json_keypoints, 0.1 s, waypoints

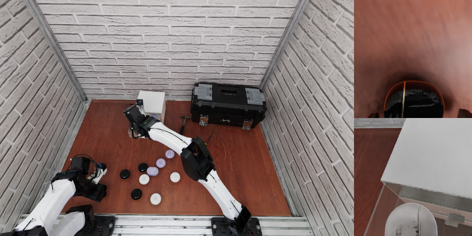R 471 146 136, 73 26 -63, 19 -97 -17, 40. L 131 310 22, 11 -5 -99, -29 -96 2, 66. Camera -116 -48 884, 63 -1 -78, 1 -100 1
{"right": {"points": [383.9, 114.9, 211.9, 465.5, 174.8, 140.9, 477.0, 116.9, 130.6]}, "left": {"points": [118.3, 316.7, 141.1, 118.9, 269.1, 22.9, 143.9, 351.4, 21.1]}}

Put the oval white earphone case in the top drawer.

{"right": {"points": [385.7, 114.9, 210.4, 467.3, 169.5, 137.1, 476.1, 121.9, 128.0]}, "left": {"points": [123.1, 318.0, 137.6, 127.5, 271.6, 18.8, 151.3, 354.8, 18.8]}}
